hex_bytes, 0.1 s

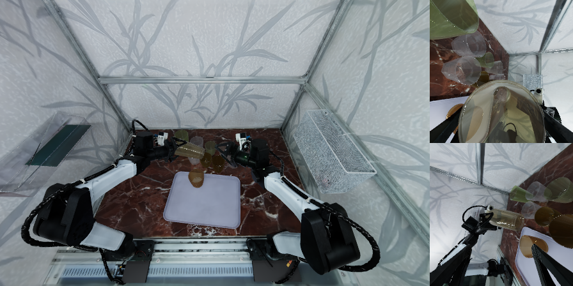R 29 547 402, -85 21 48, 32 93 17, 94. L -165 589 455, 75 39 53, 41 -91 9, 82. Camera 799, 0 77 64, 100 0 0

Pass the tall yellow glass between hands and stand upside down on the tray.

8267DC7F083C8278690007D082D8227A58167B647E
